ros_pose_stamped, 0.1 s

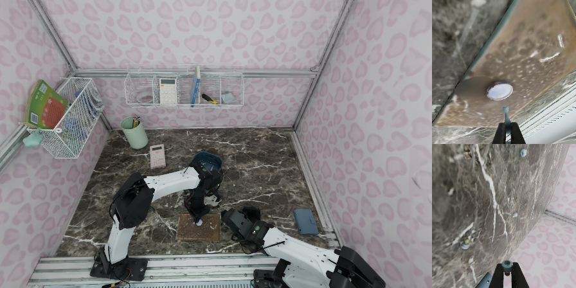R 230 -199 87, 77 -22 -60, 62 2 78, 9. L 185 34 49, -40 5 -91, -70 -66 27, 8. Camera -91 -70 877, 64 5 -76, 7 -100 0
right_pose: {position: {x: 0.2303, y: -0.1989, z: 0.0874}, orientation: {x: 0.660, y: 0.605, z: 0.234, w: 0.379}}
right_gripper: {position: 0.0095}
left_pose: {position: {x: 0.1851, y: 0.0338, z: 0.0494}, orientation: {x: 0.891, y: -0.404, z: -0.197, w: 0.064}}
left_gripper: {position: 0.0077}

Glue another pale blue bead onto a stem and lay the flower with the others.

right_pose: {position: {x: 0.2363, y: -0.1918, z: 0.0997}, orientation: {x: 0.623, y: 0.622, z: 0.253, w: 0.401}}
right_gripper: {position: 0.0000}
left_pose: {position: {x: 0.1837, y: 0.0357, z: 0.0527}, orientation: {x: 0.892, y: -0.402, z: -0.199, w: 0.064}}
left_gripper: {position: 0.0000}
